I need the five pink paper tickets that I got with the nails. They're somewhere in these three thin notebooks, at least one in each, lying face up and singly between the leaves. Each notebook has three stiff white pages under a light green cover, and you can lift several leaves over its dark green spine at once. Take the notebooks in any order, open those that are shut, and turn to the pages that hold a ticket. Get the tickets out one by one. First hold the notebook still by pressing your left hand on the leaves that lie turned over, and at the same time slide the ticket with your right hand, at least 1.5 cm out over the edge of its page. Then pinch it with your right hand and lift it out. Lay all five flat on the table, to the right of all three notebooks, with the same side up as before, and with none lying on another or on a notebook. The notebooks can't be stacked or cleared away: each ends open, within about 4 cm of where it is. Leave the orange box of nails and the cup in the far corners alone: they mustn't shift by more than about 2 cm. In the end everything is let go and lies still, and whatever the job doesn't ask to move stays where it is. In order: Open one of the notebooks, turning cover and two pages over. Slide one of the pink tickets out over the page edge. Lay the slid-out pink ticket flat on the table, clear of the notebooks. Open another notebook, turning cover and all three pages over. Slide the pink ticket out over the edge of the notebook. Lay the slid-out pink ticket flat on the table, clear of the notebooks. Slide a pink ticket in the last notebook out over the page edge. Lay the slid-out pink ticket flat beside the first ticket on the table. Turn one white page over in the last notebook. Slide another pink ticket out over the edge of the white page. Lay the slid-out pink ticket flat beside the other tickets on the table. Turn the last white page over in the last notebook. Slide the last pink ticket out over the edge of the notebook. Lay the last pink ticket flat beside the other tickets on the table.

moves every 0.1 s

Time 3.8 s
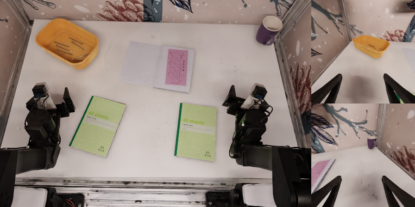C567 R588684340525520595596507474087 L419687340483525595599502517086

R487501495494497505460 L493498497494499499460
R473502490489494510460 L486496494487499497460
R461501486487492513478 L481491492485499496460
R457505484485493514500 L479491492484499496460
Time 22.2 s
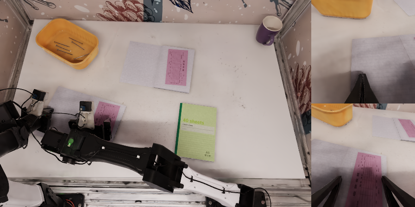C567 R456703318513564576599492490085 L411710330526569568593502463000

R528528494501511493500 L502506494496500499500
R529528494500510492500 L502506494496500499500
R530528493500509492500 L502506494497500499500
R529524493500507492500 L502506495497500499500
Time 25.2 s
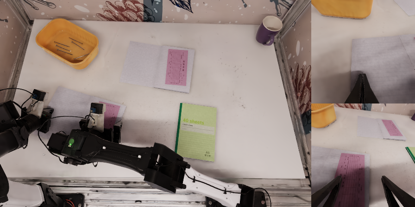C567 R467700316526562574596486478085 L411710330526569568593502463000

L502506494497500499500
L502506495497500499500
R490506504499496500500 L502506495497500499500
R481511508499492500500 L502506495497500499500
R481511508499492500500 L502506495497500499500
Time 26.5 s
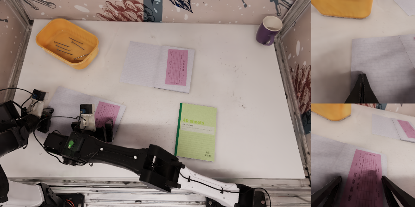C567 R457707319516562577598485492085 L411710330526569568593502463000

R503505501499502501500 L502506495497500499500
R503506501498502501500 L502506495497500499500
R503506501 L502506495497500499500
R503506501 L502506495497500499500
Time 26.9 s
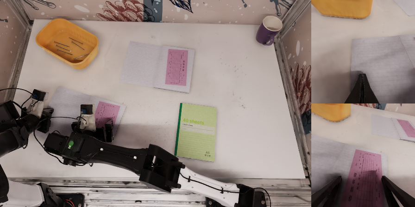C567 R457708319516562577599486491085 L411710330526569568593502463000

R503506501 L502506495497500499500
R503506501 L502506495497500499500
R503506501 L502506495497500499500
R503506501 L502506495497500499500
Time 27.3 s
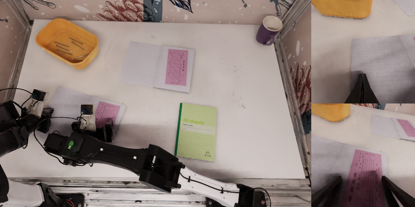C567 R457708319516561577599487490085 L411710330526569568593502463000

R503505501 L502506495497500499500
R503505501 L502506495497500499500
R503505501 L502506495497500499500
R503505501 L502506495497500499500
R503505501 L502506495497500499500
R503505501 L502506495497500499500
R503505501 L502506495497500499500
R506507500497502499500 L502506495497500499500
R508508498497503499500 L502506495497500499500
R513508496498506499500 L502506495497500499500
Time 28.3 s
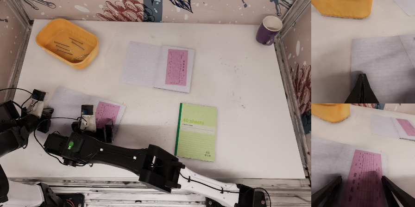C567 R457708318516561577599488488085 L411710330526569568593502463000

R517507494498508498500 L502506495497500499500
R522507493498508497500 L502506495497500499500
R524506492498507495500 L502506495497500499500
R526506492498504494500 L502506495497500499500
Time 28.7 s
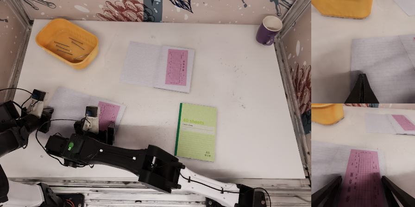C567 R459708318519560578598494481085 L411710330526569568593502463000

R529506491496502493500 L502506495497500499500
R526503492495501492500 L502506495497500499500
R518500494494500493500 L502506495497500499500
R511498496494500494500 L502506495497500499500
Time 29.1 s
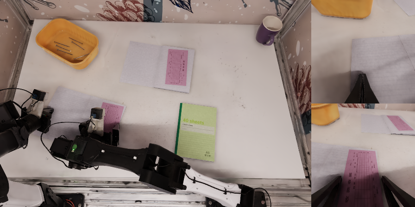C567 R463708316521559578598493479085 L411710330526569568593502463000

R511496496494500494500 L502506495497500499500
R511494496494500494500 L502506495497499499500
R511493496494500494500 L502506495497500499500
R510490496494500494500 L502506495497500499500
R508487497494500495500 L502506495497500499500
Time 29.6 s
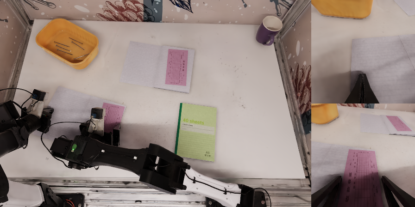C567 R464708316522559577597490479085 L411710330526569568593502463000

R506481498495500496500 L502506495497500499500
R501475501497500497500 L502506495497500499500
R500477503 L502506495497500499500
R501483503 L502506495497500499500
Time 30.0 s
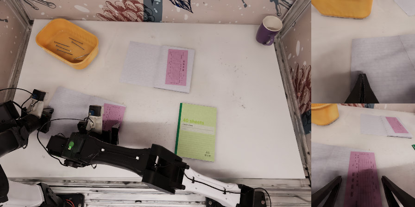C567 R464703315523562575597488480085 L411710330526569568593502463000

R505491502500500497500 L502506495497500499500
R504493502 L502506495497500499500
R502493503 L502506495497500499500
R502493503 L502506495497500499500
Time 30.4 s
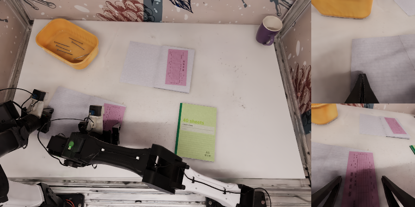C567 R465703315525562574597486480085 L411710330526569568593502463000

R501493503 L502506495497500499500
R500493502 L502506495497500499500
R499494502 L502506495497500499500
R499496501 L502506495497500499500
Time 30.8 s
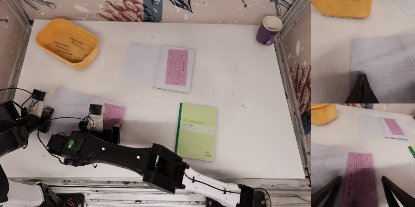C567 R465702316525562574597485480085 L411710330526569568593502463000

R499497501 L502506495497500499500
R499497501 L502506495497500499500
R499498500 L502506495497500499500
R499498500 L502506495497500499500
R499498501 L501506495497500499500
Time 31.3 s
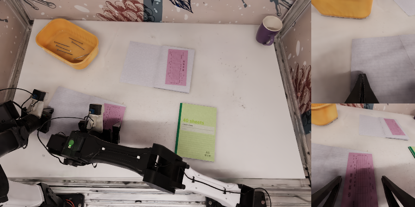C567 R465702316525562574597486480085 L411710330526569568593502463000

L502506495497500499500
L502506495497500499500
L502506495497499499500
L502506495497500499500
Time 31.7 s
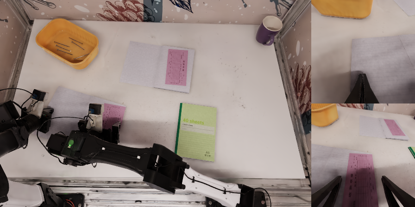C567 R465701316525562575597486480085 L411710330526569568593502463000

L501506495497500499500
R504501499496498507500 L502506495497500499500
R508501498492495514500 L502506495497500499500
R509497497489493521460 L502506495497500499500
R496482501488493532460 L502506495497500499500
